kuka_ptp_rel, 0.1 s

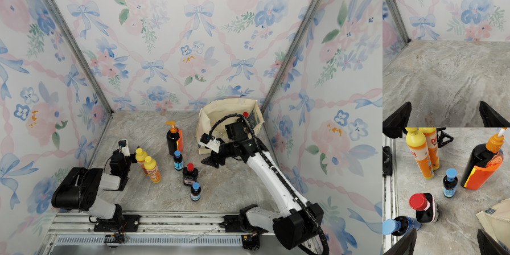R joints 21 70 68 -55 -36 -43, 240 -111 248, 21 71 -68, 96 -27 2, 74. L joints -2 88 13 59 -8 -1, 362 311 93, 95 10 -29, 10 -100 -2, 92. Camera -126 -41 889, 63 0 -78, 0 -100 1

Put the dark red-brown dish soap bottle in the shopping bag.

R: PTP_REL {A1 0.22, A2 0.22, A3 -0.33, A4 0.10, A5 -0.19, A6 -0.48}
R: GRIP(75.2)
